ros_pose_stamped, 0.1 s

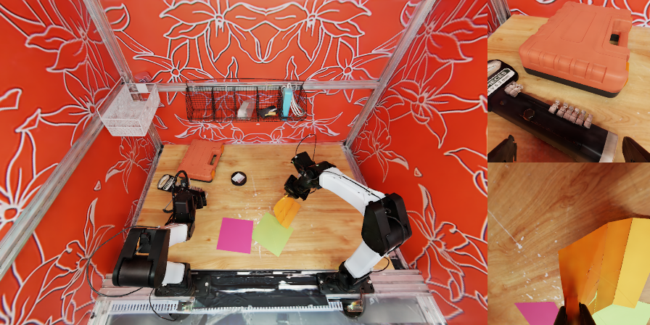R 326 -122 112, 16 32 -93, -53 -77 -36, 8. L 355 312 87, 89 13 -43, 15 -99 2, 87. Camera -126 73 873, 64 0 -77, -1 -100 -1
right_pose: {position: {x: 0.3260, y: -0.1219, z: 0.1124}, orientation: {x: -0.939, y: 0.289, z: -0.032, w: 0.183}}
right_gripper: {position: 0.0082}
left_pose: {position: {x: 0.3551, y: 0.3122, z: 0.0874}, orientation: {x: -0.842, y: -0.070, z: -0.533, w: 0.032}}
left_gripper: {position: 0.0868}

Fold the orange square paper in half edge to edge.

right_pose: {position: {x: 0.3309, y: -0.1190, z: 0.1260}, orientation: {x: -0.911, y: 0.252, z: -0.082, w: 0.315}}
right_gripper: {position: 0.0000}
